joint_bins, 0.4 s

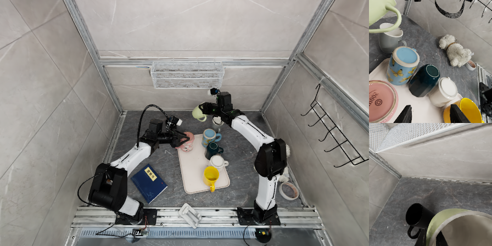R joints 22 115 103 -14 -17 24, 532 -35 265, 68 60 -42, 38 -78 -49, 12. L joints -17 87 56 -2 53 -2, 339 59 220, 25 -92 -31, -80 -37 47, 42. Camera -116 68 891, 64 0 -77, 0 -100 0

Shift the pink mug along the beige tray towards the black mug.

136 167 179 79 164 101 0 144 158 164 61 114 228 116
